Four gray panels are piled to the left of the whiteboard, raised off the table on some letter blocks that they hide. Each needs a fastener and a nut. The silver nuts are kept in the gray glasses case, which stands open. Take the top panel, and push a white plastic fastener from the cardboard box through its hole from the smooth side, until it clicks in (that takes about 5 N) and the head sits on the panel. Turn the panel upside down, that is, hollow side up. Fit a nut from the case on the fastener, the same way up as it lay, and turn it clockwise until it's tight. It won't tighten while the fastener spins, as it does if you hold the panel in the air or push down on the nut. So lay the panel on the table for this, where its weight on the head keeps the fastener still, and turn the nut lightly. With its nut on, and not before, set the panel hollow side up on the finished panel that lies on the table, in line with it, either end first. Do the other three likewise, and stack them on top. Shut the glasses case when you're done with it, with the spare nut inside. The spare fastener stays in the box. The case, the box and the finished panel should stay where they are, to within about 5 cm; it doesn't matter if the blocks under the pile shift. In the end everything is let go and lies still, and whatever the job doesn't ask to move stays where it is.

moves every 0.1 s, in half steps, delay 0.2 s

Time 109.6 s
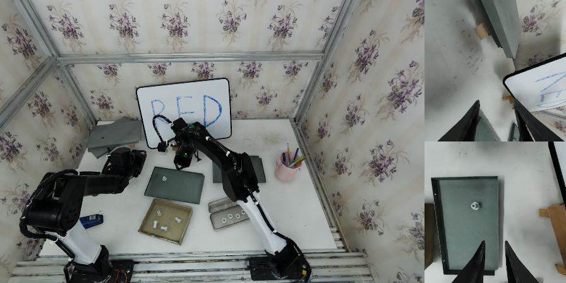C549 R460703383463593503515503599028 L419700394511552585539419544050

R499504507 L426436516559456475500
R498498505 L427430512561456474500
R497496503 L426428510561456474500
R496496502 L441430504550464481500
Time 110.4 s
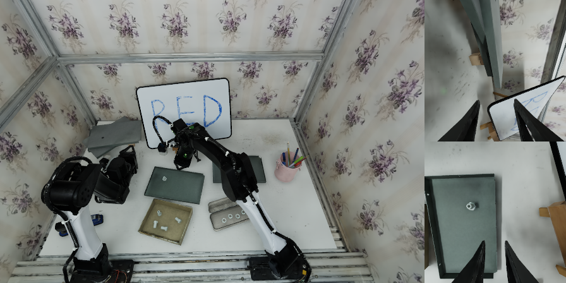C549 R460705384464593504516502599028 L406695400491517598508402518050

L463470505520478491500
L464466507521480493500
L464466507521480493500
L463472505519480494500
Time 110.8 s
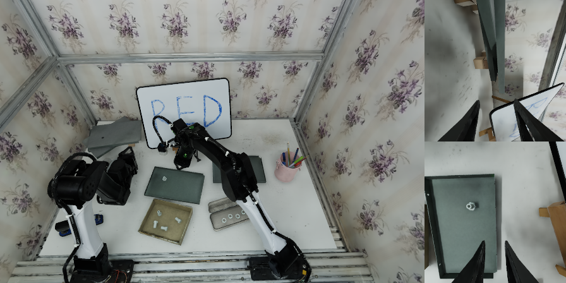C549 R460705384464593504516502599028 L404698400488516598503401516050

L468470501517482495500
L471464499518484497500
L473460498517484499500
L475462498517486499500
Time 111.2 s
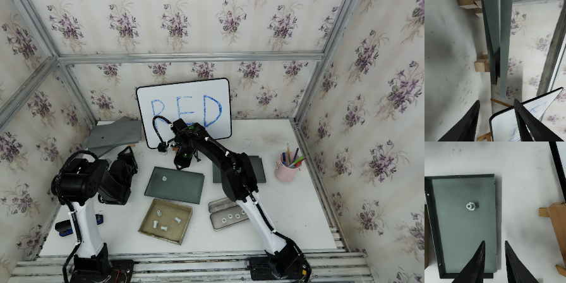C549 R460705384464593504516502599028 L403699402485514598500401514050

L474464496515486500500
L474466496515486500500
L479470496511488500500
L485478496508492499500
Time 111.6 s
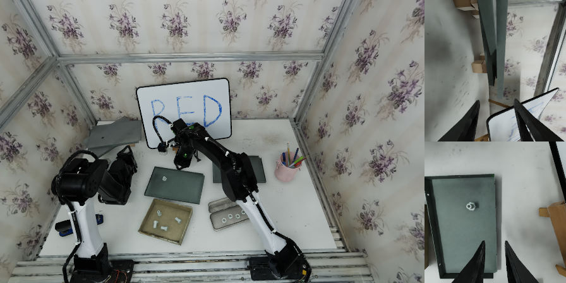C549 R460705384464593504516502599028 L402698402484511598499401511050

L492486497504496500500
L497490497
L499494498
L501496497
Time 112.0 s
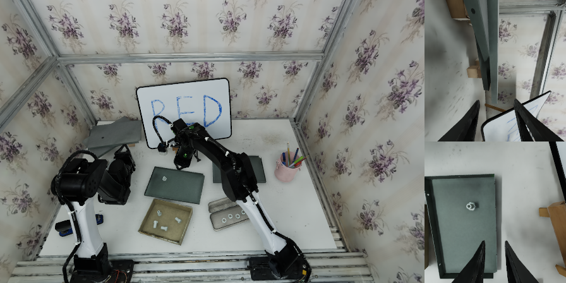C549 R460705384464593504516502599028 L399695402479508598499400507050

L503498497
L504498498
L502496499
L503494501
hold
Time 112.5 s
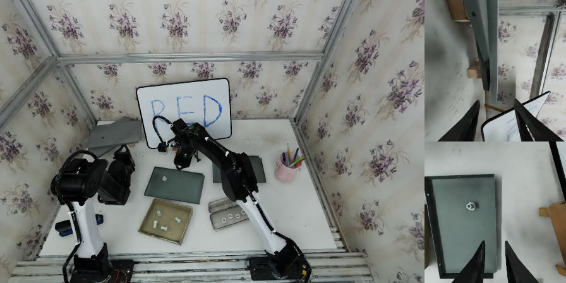C549 R460705384464593504516502599028 L399695401479507597499400507050

hold
L502506499
L502506499
L500506500
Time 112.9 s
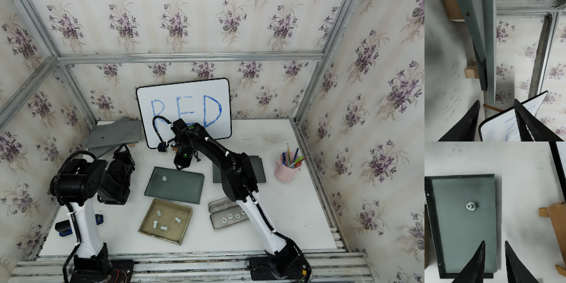C549 R460705384464593504516502599028 L399694401479506598499400506050

L500506500
L500504500
L500504500
L500504500
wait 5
R490516507504498505500
R482530514508496509500
R482532514508496509500
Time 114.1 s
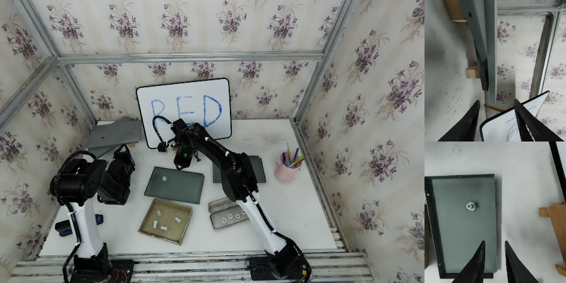C549 R460705384464593504516502599028 L399694401479507597499400507050

R486530508508496508500
R488518507508498508500
R491520504504498505500
R493508503504498505500
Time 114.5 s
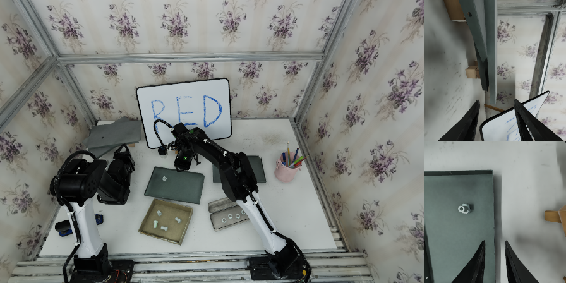C549 R459711385463593505515501599028 L399694401479507597499400507050

R493502503504498505500
R497510499
R500514496500498500500
R501514493
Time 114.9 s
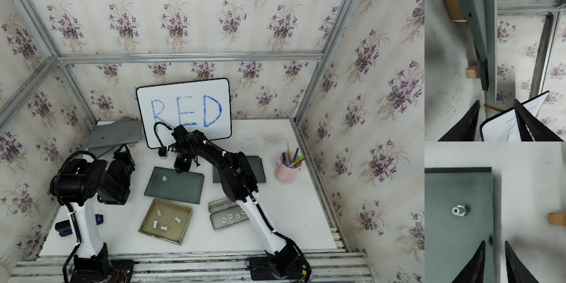C549 R459714385462592506515500599028 L399694401479507597499400507050

R500510496500498500500
R500510496
R499504498
R499504498
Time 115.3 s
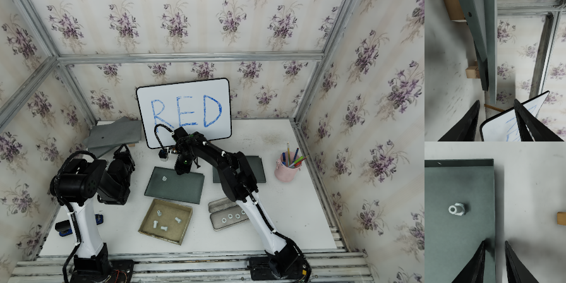C549 R459716384463593505515500599028 L399694401479507597499400507050

R499504498
R499504498
R501504497
R501504497
R501504497
R501504497
R501504497
R501504497498500501472
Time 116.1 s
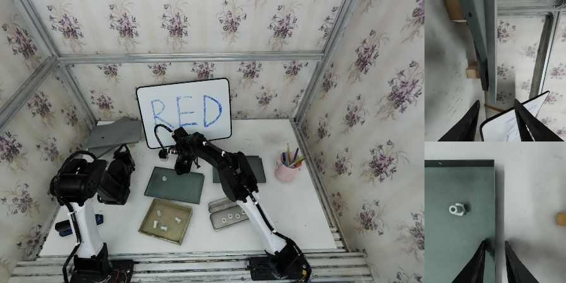C549 R459716384462592506515500599028 L399694401479507597499400507050

R501504497498500501472
R501502508502502499490
R506504499
R506504499
